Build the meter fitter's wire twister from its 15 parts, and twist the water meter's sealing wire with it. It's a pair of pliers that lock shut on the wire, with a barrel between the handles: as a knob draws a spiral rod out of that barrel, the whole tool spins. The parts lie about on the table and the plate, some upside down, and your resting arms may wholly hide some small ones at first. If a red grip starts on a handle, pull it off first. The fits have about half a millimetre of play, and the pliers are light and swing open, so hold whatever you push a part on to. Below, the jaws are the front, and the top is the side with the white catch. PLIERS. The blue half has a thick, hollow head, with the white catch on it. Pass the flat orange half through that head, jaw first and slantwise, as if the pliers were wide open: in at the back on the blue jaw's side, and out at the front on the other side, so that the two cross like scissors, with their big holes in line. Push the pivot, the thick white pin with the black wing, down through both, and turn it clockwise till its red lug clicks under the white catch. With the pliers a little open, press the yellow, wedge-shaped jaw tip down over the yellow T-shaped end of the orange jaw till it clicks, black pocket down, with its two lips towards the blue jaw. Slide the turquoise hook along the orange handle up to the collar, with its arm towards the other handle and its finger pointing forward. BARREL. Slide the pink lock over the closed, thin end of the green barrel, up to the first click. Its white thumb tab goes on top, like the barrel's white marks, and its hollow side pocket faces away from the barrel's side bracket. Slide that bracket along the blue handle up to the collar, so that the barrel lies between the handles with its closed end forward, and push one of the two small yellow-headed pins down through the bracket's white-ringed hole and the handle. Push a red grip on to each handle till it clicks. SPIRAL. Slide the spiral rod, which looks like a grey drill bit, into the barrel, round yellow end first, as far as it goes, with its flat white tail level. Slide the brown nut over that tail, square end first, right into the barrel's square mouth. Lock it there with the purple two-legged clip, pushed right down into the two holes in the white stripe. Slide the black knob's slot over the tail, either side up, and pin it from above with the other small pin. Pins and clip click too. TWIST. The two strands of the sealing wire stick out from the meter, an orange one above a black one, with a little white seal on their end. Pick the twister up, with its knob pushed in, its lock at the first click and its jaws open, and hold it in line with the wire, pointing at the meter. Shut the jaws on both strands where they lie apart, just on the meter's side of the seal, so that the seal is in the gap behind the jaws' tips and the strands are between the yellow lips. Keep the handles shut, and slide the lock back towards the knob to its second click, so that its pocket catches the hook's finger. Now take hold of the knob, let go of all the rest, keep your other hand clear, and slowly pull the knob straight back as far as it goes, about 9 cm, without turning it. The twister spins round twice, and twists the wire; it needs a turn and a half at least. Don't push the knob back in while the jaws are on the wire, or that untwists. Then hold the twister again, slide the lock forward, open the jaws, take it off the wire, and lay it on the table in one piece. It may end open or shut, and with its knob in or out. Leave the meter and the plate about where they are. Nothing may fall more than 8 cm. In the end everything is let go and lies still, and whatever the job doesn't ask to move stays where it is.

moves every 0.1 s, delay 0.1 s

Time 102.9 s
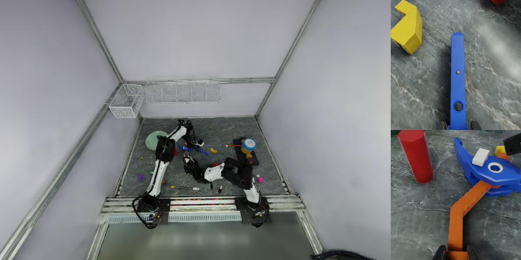C552 R482718348458549577588500548018 L505717369561572466450501413018

hold
hold
R499501499
hold
R499501498
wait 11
R500500499
R499501498
R499501498
R499501498
R499500498
R499501498
